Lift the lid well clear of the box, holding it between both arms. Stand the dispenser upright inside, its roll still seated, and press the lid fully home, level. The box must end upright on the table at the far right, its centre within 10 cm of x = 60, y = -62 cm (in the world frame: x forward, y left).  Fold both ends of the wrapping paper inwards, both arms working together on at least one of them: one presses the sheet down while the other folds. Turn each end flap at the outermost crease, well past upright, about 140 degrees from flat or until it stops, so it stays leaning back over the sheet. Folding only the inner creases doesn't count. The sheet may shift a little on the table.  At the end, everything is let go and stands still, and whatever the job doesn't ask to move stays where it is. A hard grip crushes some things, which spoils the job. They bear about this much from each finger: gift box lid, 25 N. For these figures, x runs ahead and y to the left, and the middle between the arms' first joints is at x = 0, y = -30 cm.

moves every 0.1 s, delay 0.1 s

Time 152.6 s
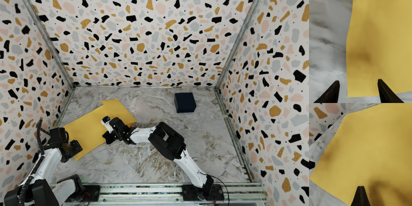C550 R425711360419554522548542577000 L393711333487593534576487563060

R498499501 L506507497499501497500
L505506497
L504506497
L504505498
L504505498
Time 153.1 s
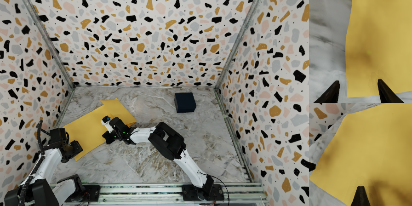C550 R425710360418554522548542577000 L393711333488593534576487563060

L504505498
L504505498
L504505498
L504505498
L504504498
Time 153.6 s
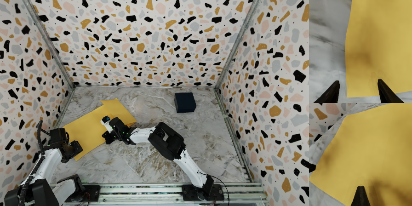C550 R425710360418553523548541577000 L393711333489593534576487563060

L503503499
L502501499
L501501500
hold
L501504498
L501506497
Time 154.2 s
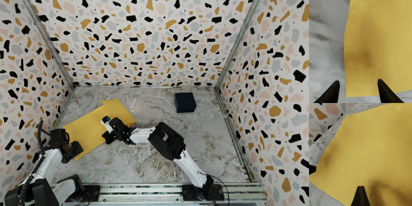C550 R425710360418553523548541577000 L394712333490594533576486563060

L501507496
L500507497
L499507498500500499500
L499505500
L499506500
